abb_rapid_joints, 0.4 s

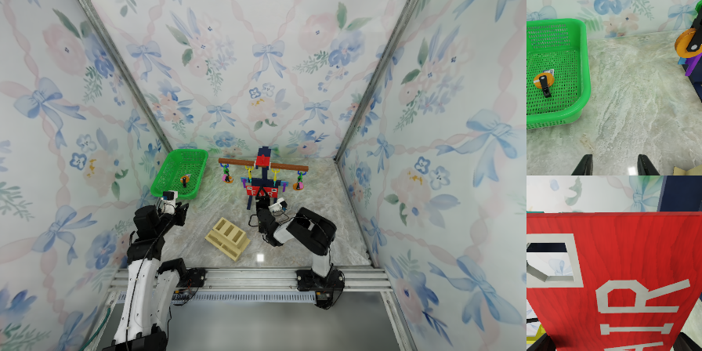R joints 53 107 35 70 48 90, 352 -47 159, 100 8 -3, -3 -2 -100, 80. L joints 13 30 33 -29 21 11, 250 299 226, 89 -16 -42, -18 -98 -1, 33. Camera -121 -56 898, 63 0 -78, 0 -100 0
T_ROB_R: MoveAbsJ [53.4,106.5,35.4,70.3,48.5,89.5], vmax, fine, tool0;
T_ROB_R: g_MoveTo 79.7;
T_ROB_L: MoveAbsJ [13.3,30.2,32.8,-29.4,21.1,10.6], vmax, fine, tool0;
T_ROB_L: g_MoveTo 32.9;

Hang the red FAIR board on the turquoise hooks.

T_ROB_R: MoveAbsJ [53.1,106.3,36.0,70.7,48.2,90.1], vmax, fine, tool0;
T_ROB_R: g_MoveTo 73.6;
T_ROB_L: g_MoveTo 34.1;
